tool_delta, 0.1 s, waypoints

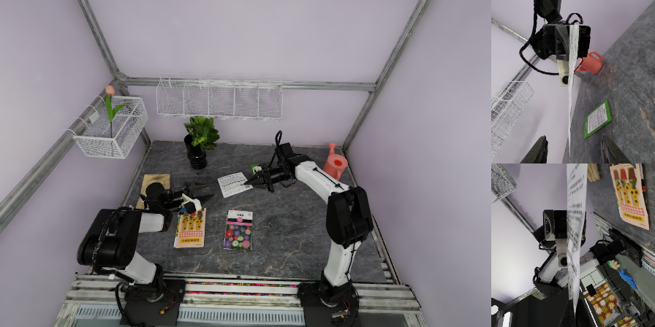R 19 640 443, -95 21 -23, 30 85 -44, 2. L -125 671 433, 95 -3 31, 18 85 -49, 43. Camera 867, 2 76 65, 100 -2 0

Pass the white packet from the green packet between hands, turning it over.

R500500500499500500499 L498500535500500501490
